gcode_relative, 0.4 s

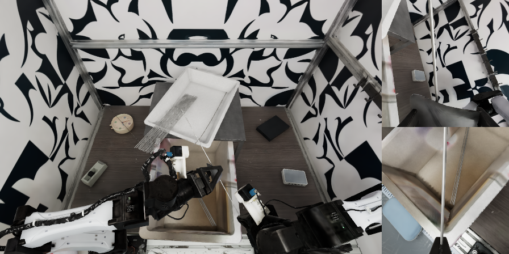R 35 -108 284, 39 49 -78, 63 -76 -16, 2. L 144 -23 367, 58 -80 -16, -29 -39 88, 61. Camera -106 48 903, 61 -1 -79, 0 -100 1

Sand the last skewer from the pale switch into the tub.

T1 G91 G1 X-0.9 Y-0.5 Z-1.5 A0.0 B0.7 C-0.4 S0.0
T2 G91 G1 X-0.1 Y2.3 Z3.0 A0.0 B0.0 C0.0 S56.8
